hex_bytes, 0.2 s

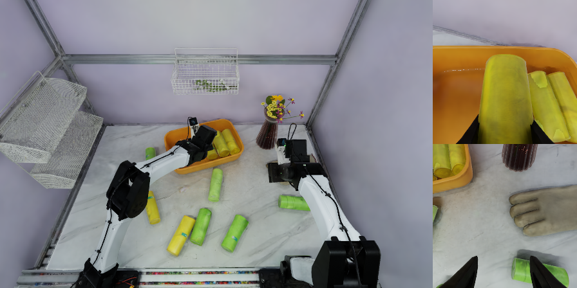R 233 715 452, -4 83 55, 100 0 9, 57. L -74 763 643, -6 60 80, 97 -16 20, 42. Camera 883, 0 77 63, 100 0 0

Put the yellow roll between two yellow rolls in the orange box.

8008008008008008006207F080A8628278087E9D59
